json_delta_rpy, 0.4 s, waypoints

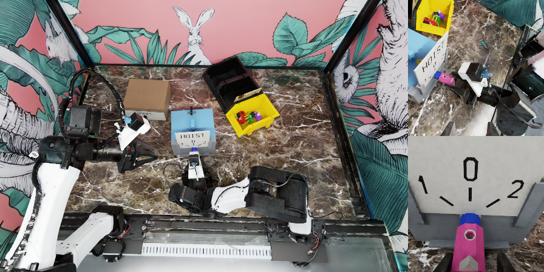R 228 42 63, 95 8 -29, 10 -99 5, 37. L 167 160 268, 19 -81 -56, -86 -41 30, 29. Camera -97 6 875, 47 1 -88, 2 -100 0

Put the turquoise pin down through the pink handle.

{"right": {"position": {"x": -46.5, "y": -30.9, "z": 45.6}, "rotation": {"roll": 4.3, "pitch": 13.5, "yaw": -2.7}, "grip": 0.41}, "left": {"grip": 0.32}}
